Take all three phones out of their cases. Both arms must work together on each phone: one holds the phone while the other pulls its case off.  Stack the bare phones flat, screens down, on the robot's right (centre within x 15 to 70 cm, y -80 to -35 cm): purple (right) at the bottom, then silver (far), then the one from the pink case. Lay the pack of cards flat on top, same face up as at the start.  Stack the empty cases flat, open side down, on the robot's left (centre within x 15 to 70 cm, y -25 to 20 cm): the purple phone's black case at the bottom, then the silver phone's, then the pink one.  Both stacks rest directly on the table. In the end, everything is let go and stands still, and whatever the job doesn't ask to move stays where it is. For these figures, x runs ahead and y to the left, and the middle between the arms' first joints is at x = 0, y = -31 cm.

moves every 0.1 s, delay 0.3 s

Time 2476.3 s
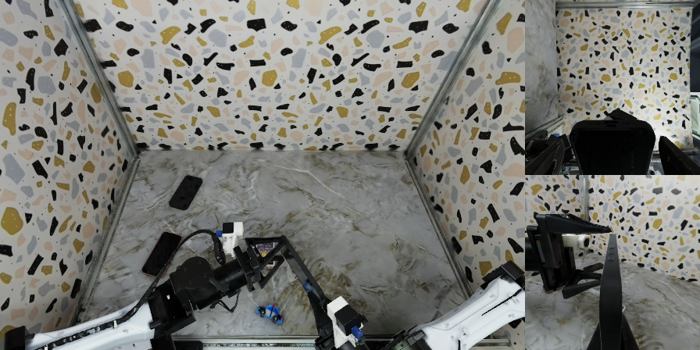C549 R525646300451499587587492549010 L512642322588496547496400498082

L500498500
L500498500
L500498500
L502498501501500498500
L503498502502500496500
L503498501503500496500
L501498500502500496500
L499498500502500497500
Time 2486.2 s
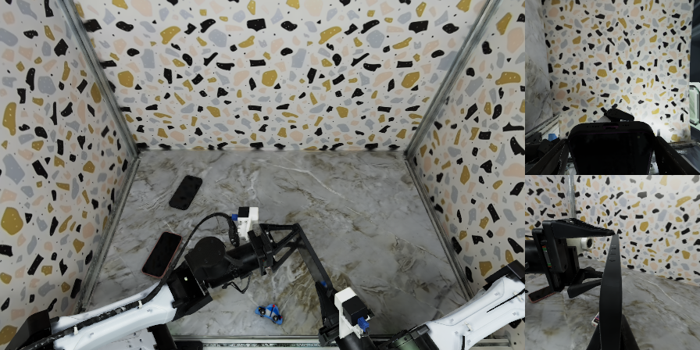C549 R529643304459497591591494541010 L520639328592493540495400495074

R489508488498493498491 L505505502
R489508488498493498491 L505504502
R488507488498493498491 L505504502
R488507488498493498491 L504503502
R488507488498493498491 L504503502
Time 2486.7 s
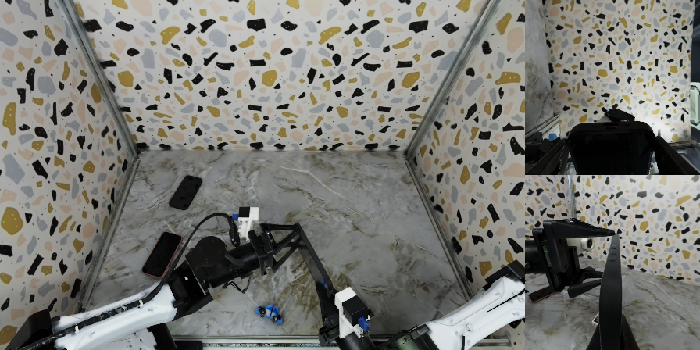C549 R529643304459497591591494541011 L520639328592494540495400495074

R488507488498493498491 L504503502
R488507488498493498491 L504503502
R489506488498493498491 L504503502
R489507488498493498491 L504503502
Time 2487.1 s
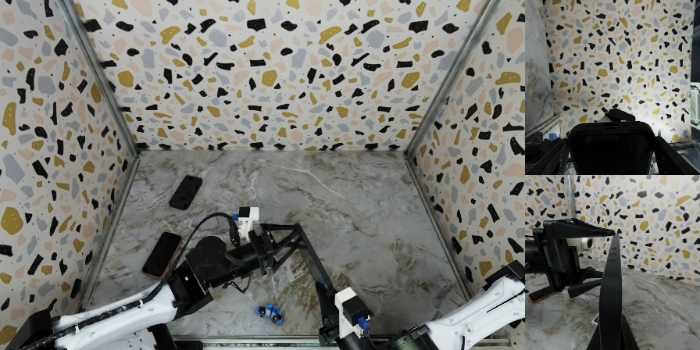C549 R529643304459497591591494541011 L520639328592494540495400495074

R489506488498493498491 L504503502
R489506488498493498491 L504503502
R488506488498493498491 L504503502
R488506488498493498491 L505503503
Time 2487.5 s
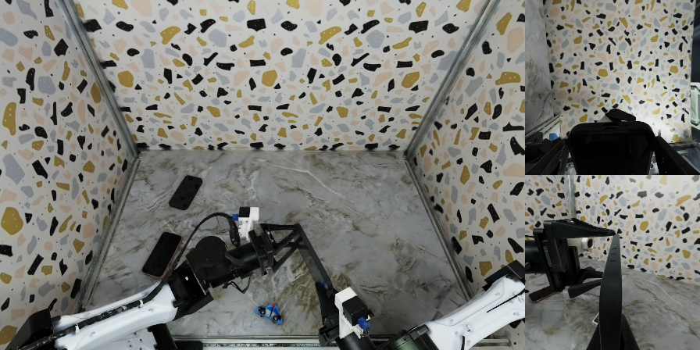C549 R529643304459497591591494541011 L520639328592494539495400495074

R489506488498493498491 L506503504498501502490
R488506488498493498491 L508503504
R488506488498493498491 L509504505498501502490
R488507487498492497491 L509504505498501502490
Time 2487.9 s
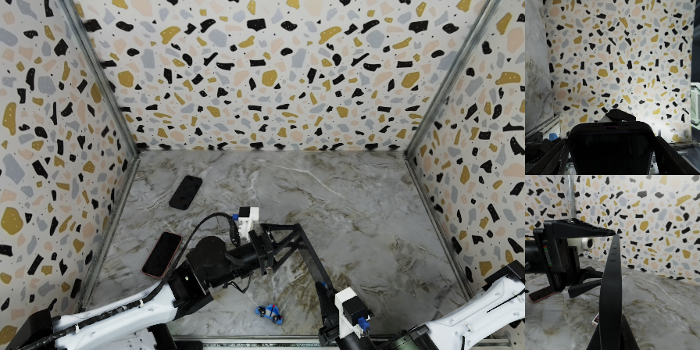C549 R529643304459497591591494541011 L520639328592494539495400495074

R488507487498492497491 L510505504498501502490
R487507486498492497490 L509505504498501502490
R487507486498492497490 L508505503498501502490
R486507485499492497490 L507505503
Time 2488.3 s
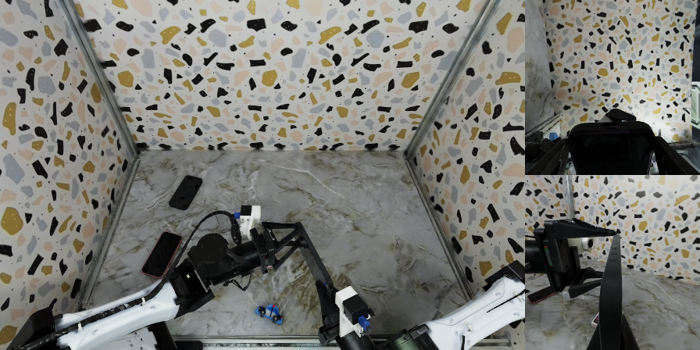C549 R529643304459497591591495540011 L521639328592494538496400496074

R486507485499491497490 L507505503
R486507485498491497490 L506505503
R486507485499491497490 L506505503
R486508485498491497490 L506506503
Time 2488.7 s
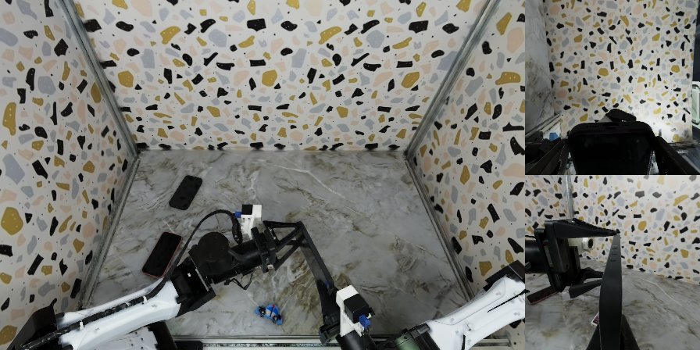C549 R530643305460497591591495540011 L521639329592495538496400496074

R486509485498491497490 L506507503498500502490
R486510485498491497490 L506508502498500503490
R486511485498491498490 L506509502498500503490
R486511485498491498490 L506509502498500503490
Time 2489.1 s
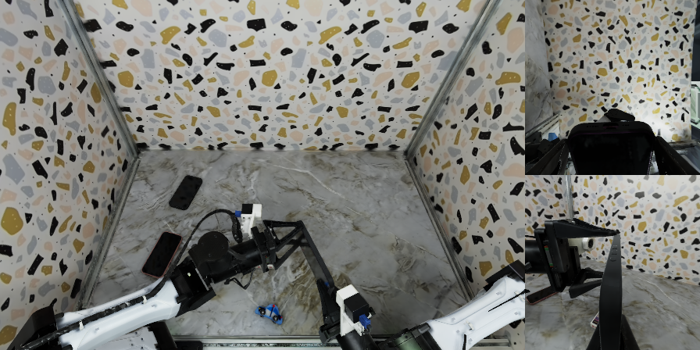C549 R530642305460497592591494540011 L521638329592494538495400496074

R486511485498491498490 L506509502498500503490
R486511485498491498490 L506509502498500503490
R486512485498491498490 L506509502498500503490
R486512485498491498490 L506510502498500503490
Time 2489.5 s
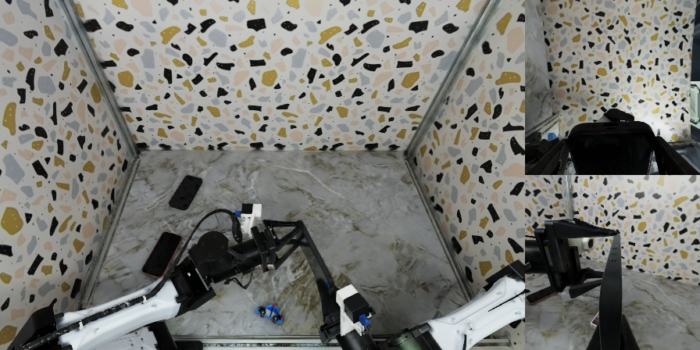C549 R530642305460497592591494540011 L521638329592494538495400496074

R486512485498491498490 L507510502498501503490
R486512485498491498490 L507510502498501503490
R486512485498491498490 L507506502498500503490
R487512485498491498490 L507503503498500503490
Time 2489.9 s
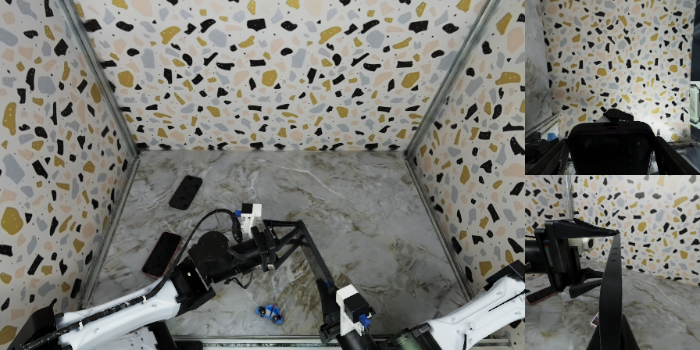C549 R530642305460497592592494540011 L521638329592494538495400496074

R487512485498491498490 L507503503498500503490
R486513485498491498490 L507504502498501503490
R486513485498491497490 L507504502498501503490
R486513485499491497490 L507505502
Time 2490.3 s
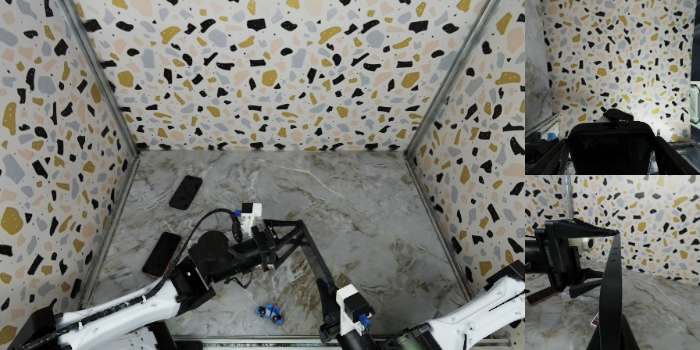C549 R530642305460497592592495540011 L521638329592494538495400496074

R486513485499491497490 L507505503
R486514485499491496490 L506505502
R486514485499491496490 L506505502
R486514485499491496490 L506505502
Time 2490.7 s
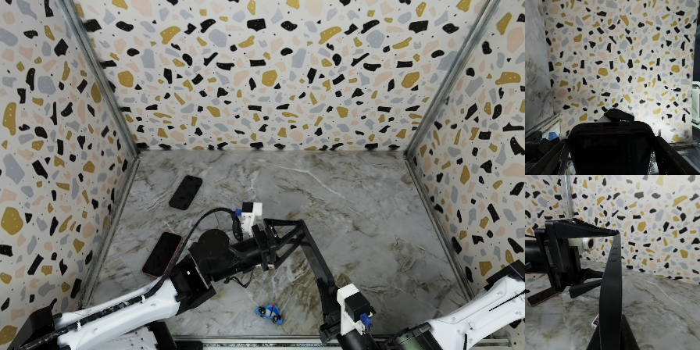C549 R530641305460497592592496540011 L521638329592495538497400496074

R487514485499491496490 L506505502
R487514485499491496490 L506505502
R487514485499491496490 L506506502
R487514485499491496490 L506506502
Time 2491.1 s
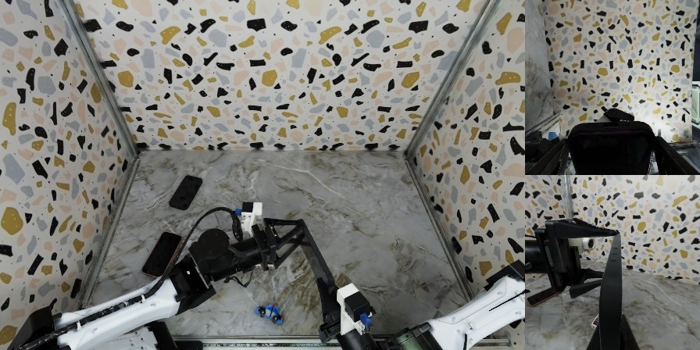C549 R530641305460497592592496540011 L521637329592495538497400496074

R487514485499491496490 L506506502
R487514485499491496490 L506506502
R487514485499491496490 L506506502
R487514485499491496490 L506506502498500502505
R487514485499491496490 L506505502
R487514485499491496490 L506505502
R487514485499491496490 L506505502
R487514485499491496490 L506505502
R487514485499491496490 L506505502
R486514485499491496490 L506505502
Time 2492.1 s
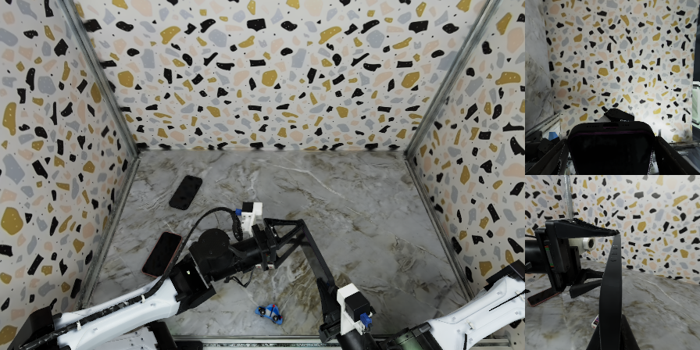C549 R530641305460497592592496540011 L521637329593496538497400496074

R486514485499491496490 L506505502
R486514485499491496490 L506505502
R486514485499491496490 L506505502
R487514485499491496490 L506505502
R486514485499491496490 L506505502
R486514485499491496490 L506505502
R486514485499491496490 L506505502
R486514485499491496490 L506505502
R486514485499491496490 L506505502
R486514485499491496490 L506505502
R487514485499491496490 L506505502
R487514485499491496490 L506505502499500501507
R486514485499491496490 L506505502
R486514485499491496490 L506505502
R486514485499491496490 L506505502
R486514485499491496490 L506505502
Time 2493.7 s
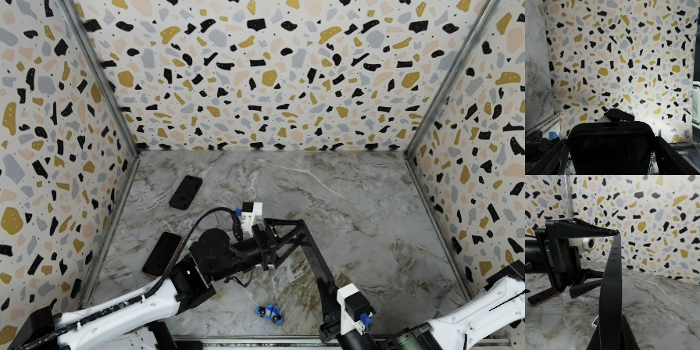C549 R530641305460497592592496540011 L521638329593496538497400496074

R486514485499491496490 L506505502
R486514485499491496490 L506505502
R486514485499491496490 L506505502
R486514485499491496490 L506505502
R486514485499491496490 L506505502
R486514485499491496490 L506505502
R487514485499491496490 L506505502
R486514485499491496490 L506505502
R486514485499491496490 L506505502
R486514485499491496490 L506505502
R487514485499491496490 L506505502
R486514485499491496490 L506505502
R486514485499491496490 L506505501
R486514485499491496490 L506505502499500501490
R486514485499491496490 L506505502
R486514485499491496490 L506505501
R486514485499491496490 L506505501
R486514485499491496490 L506505501
R487514485499491496490 L506505501
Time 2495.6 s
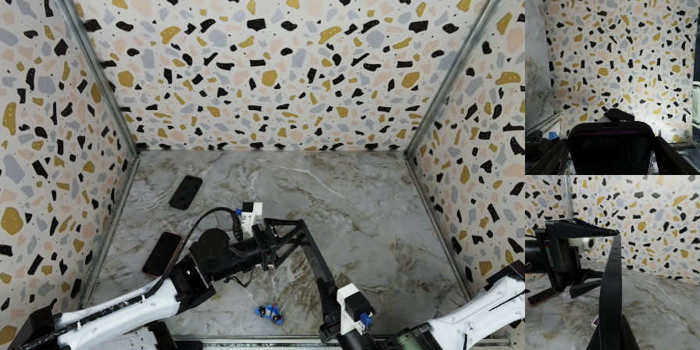C549 R530641305460497592592496540011 L522638329593496538497400496074

R487514485499491496490 L506505501
R486514485499491496490 L506505501
R486514485499491496490 L506505501
R486514485499491496490 L506505501
R487514485499491496490 L506505501
R487514485499491496490 L506505501
R486514485499491496490 L506505501
R487514485499491496490 L506505501
R486514485499491496490 L506505501
R486514485499491496490 L506505501
R487514485499491496490 L506505501
R487514485499491496490 L506505501
R487514485499491496490 L508503502
R486514485499491496490 L509501503498501502490
R486514485499491496490 L510502503498502502490
R486514485499491496490 L511502504498502502490
R486514484499491495490 L510503503
R486514483499490495490 L509503503
R485514483500490495490 L508503502
R485514483500490495490 L508502502
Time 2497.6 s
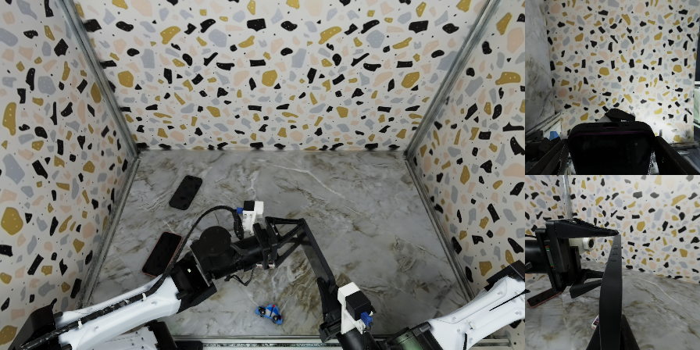C549 R530641305461497592592497539011 L522637330593497537498400497074

R485514483500490495490 L508502502
R485514483500490495490 L508502502
R485514483500490495490 L508503502
R485514483500490495490 L508503502
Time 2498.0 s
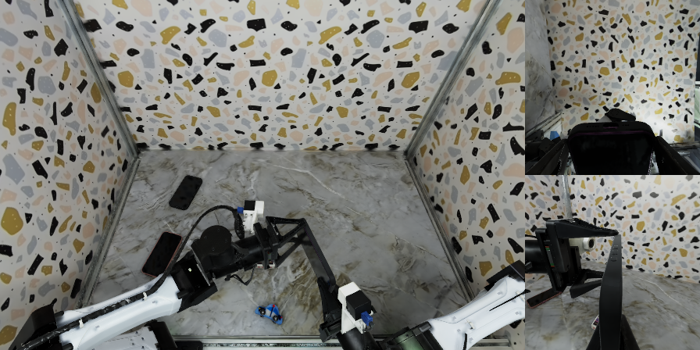C549 R530641305461497592592497539011 L522637330593497537498400497074

R485514483500490495490 L508503502
R485515483500490495490 L508503502
R485515483500490495490 L508503502
R485515483500490495490 L508503502
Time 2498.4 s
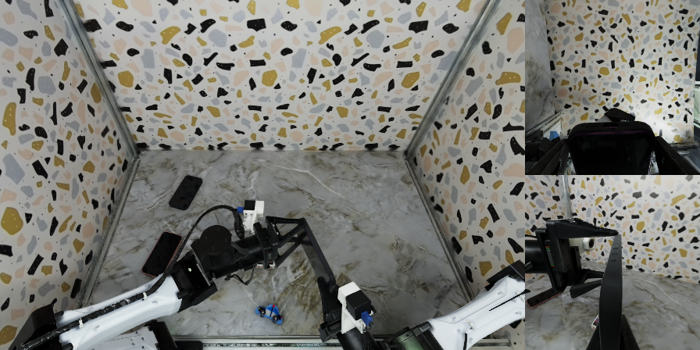C549 R530641305461497592592497539011 L522637330593497537498400497074

R485515483500490495490 L508503502
R485515483500490495490 L508503502
R485515483500490495490 L508503502
R485515483500490495490 L509502503
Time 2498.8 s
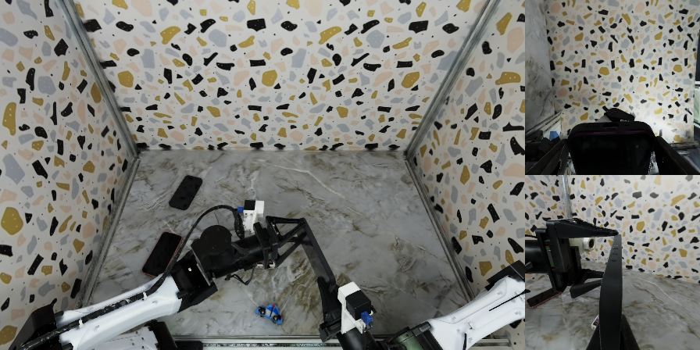C549 R530641305461497592592497539011 L522637330593497537498400497074

R485515483500490495490 L511501504
R485515483500490495490 L512502505498501502490
R485516483500490495490 L513503505498502502490
R485516482500489494490 L512503503498502502490
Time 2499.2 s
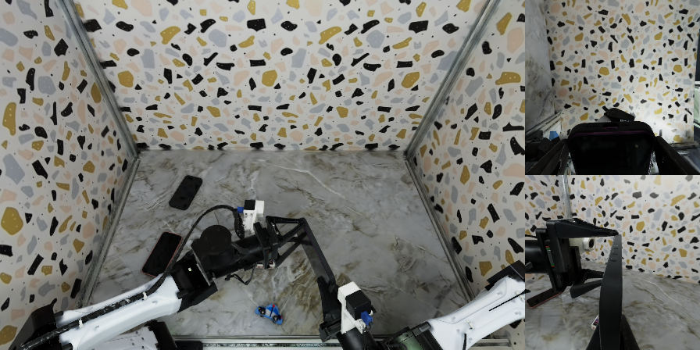C549 R530641305461497592592497539011 L522637330593497537498400497074

R484516481500489494490 L511503502
R484517481500489494490 L510504502
R483517480500489494490 L510504502
R483517480500489493490 L510504502
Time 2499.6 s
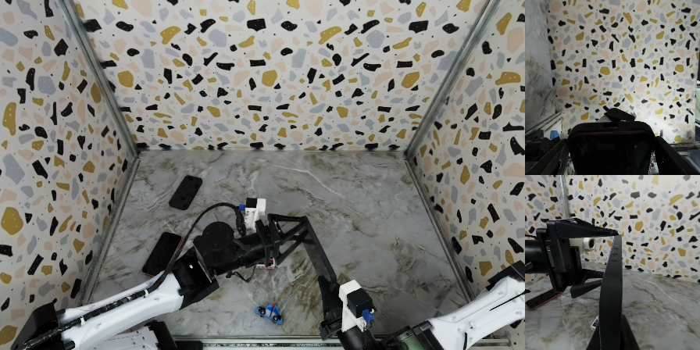C549 R531641306462497592593498538011 L523637331593498536499400497074

R483516480500489493490 L509503502
R483516480500489493490 L509502502
R483514480501489493490 L509501502
R482514480501489493490 L508500501
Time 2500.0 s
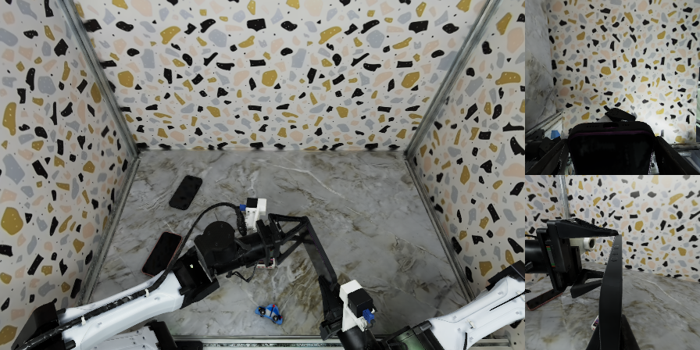C549 R531641306462497592592499538011 L524637331593499536500400498074

R482513480501489492490 L508500501
R482513480501489492490 L508500501
R482513480501489492490 L508500501
R482513480501489492490 L508500501
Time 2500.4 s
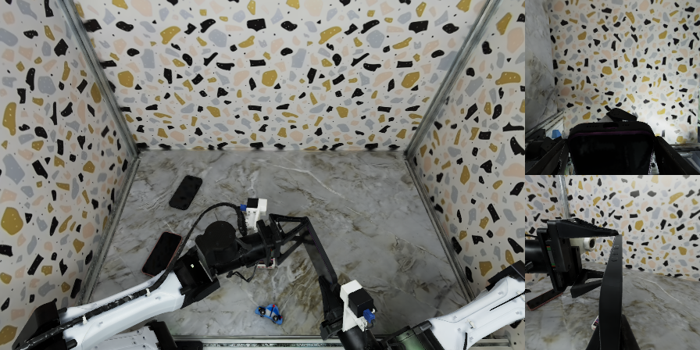C549 R531642306462497592592500538011 L524638331593500536500400498074

R482513480501489492490 L508500501
R482513480501489492490 L508500501
R482513480501489493490 L508500501
R482514480501489493490 L508500501
R482514480501489493490 L510500502
R482514480500489493490 L511501502
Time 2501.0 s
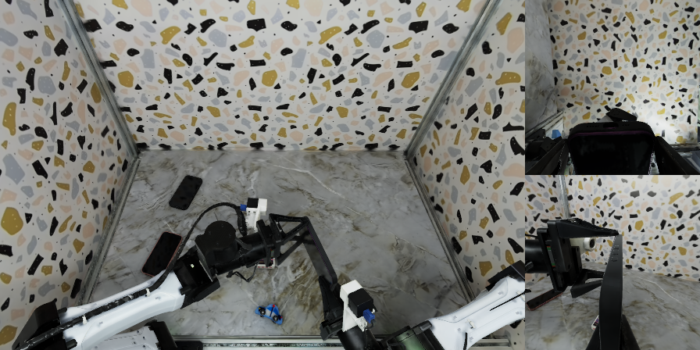C549 R531641306462497592592499538011 L524638331593500536500400498074

R483515480500489493490 L513502503498502501490
R483515480500489493490 L514503504498502501490
R483515480500489493490 L514502503498502501490
R483515480501489492490 L512502503
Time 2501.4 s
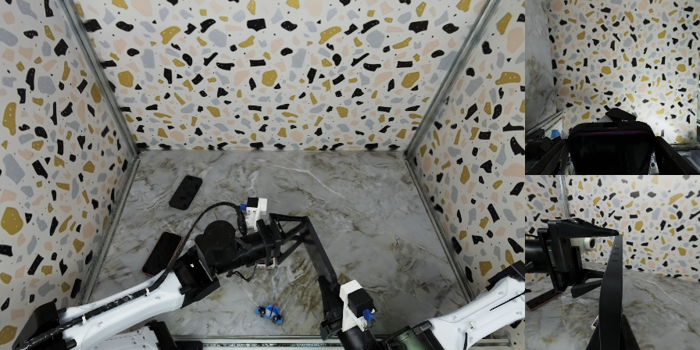C549 R531641306462497592593499538011 L524637331593499536500400498074

R482514480501489492490 L511501502
R482513480501489492490 L510500502
R482513480501489492490 L510500502
R482513480501489492490 L510500502
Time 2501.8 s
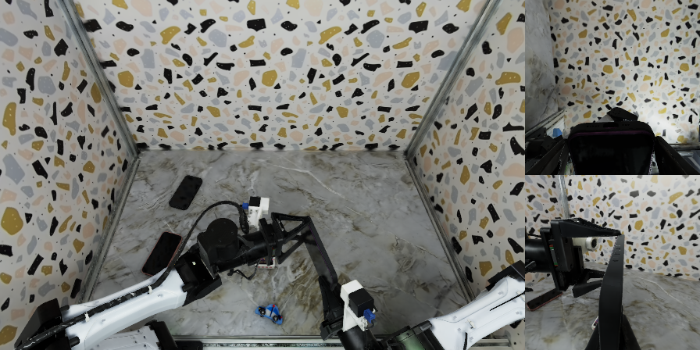C549 R531642306462497592593500538012 L525638331594501534501400498074

R482513480501489492490 L510500502
R482513480501489492490 L510500502
R482513480501489492490 L510500502
R482513480501489492490 L510500502
R482513480501489492490 L510500502
R482513480501489492490 L510500502
R482513480501489492490 L510500502
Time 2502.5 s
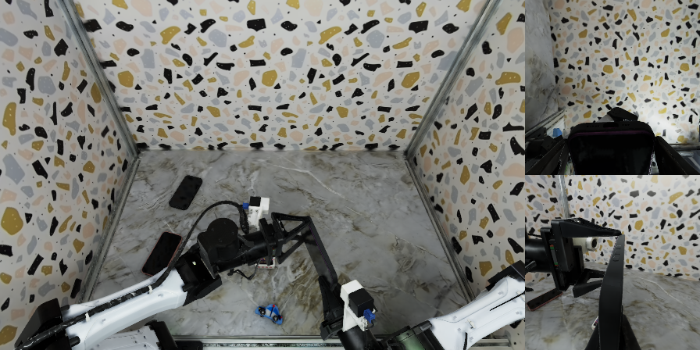C549 R531642306462497592593500538012 L525638331594501534501400498074

R482514480501489492490 L511500503
R482514480501489492490 L513500503498502500490
R482514480501489492490 L514501504
R482514480501489492490 L515502504
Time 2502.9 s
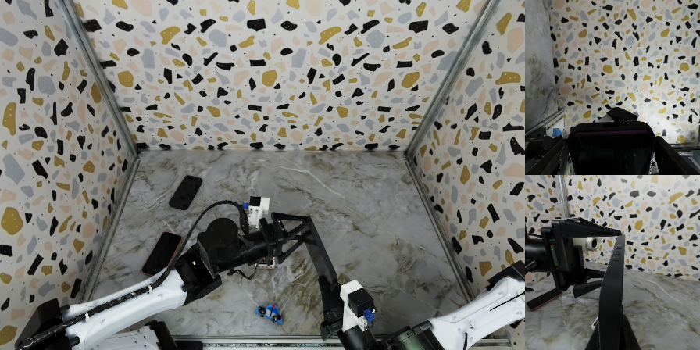C549 R531641306462497592593500538012 L525637331594501534501400498074

R482514480501489492490 L514501504
R482514479501489492490 L513501503
R482514479501489492490 L512501503
R482514479501489492490 L511502503
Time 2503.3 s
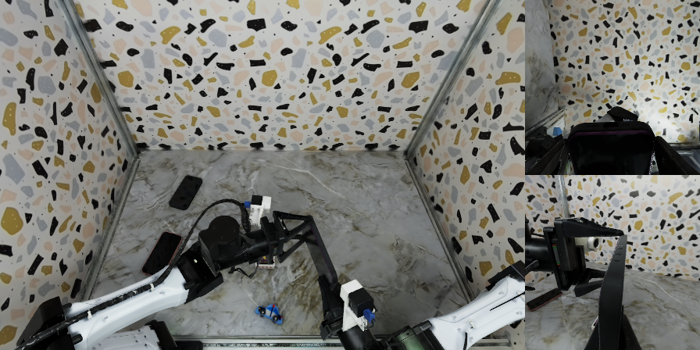C549 R531641306462497593593500538013 L526637332594501533502400499074

R482514479501489492490 L511501503
R482514479501489492490 L511501503
R482514479501489492490 L511501503
R482514479501489492490 L511501503
R482514479501489492490 L511501503
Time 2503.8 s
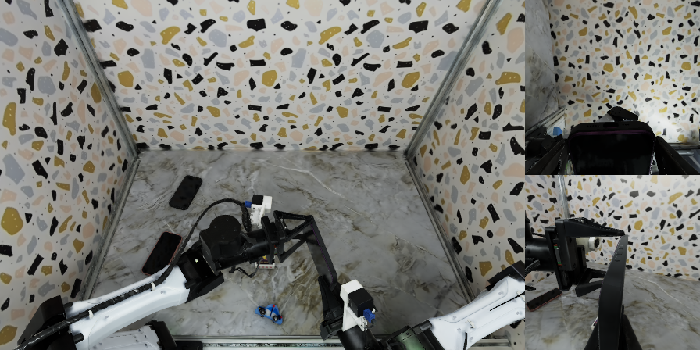C549 R531641306462497593593500538013 L526637332594502533502400499074

R482513479501489492490 L511501503
R482513479501489492490 L511500502
R482513479501489492490 L510500502
R482513479501489492490 L510500502
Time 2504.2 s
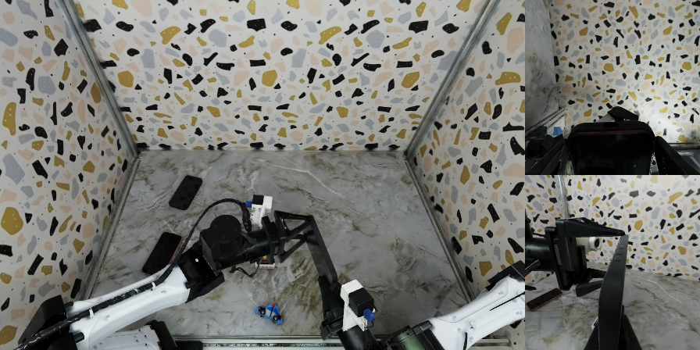C549 R531642306462497593593500538013 L526638332595502533502400499074

R482513479501489492490 L510500502
R481512479501489492490 L510500502
R481512479501489491490 L510500502
R481512479501489492490 L510499502
